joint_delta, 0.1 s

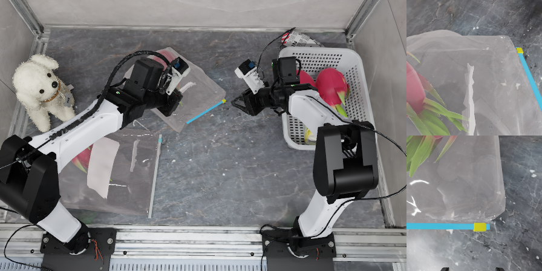R joints 9 107 68 -21 -37 -22, 412 -143 83, 30 65 -70, 69 -65 -31, 34. L joints -31 100 70 -17 7 10, 399 43 140, 52 -45 -72, -68 -73 -3, 2. Camera -49 -31 909, 38 0 -92, 1 -100 1

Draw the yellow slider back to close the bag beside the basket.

R517546480602495532499 L504495493497528500498
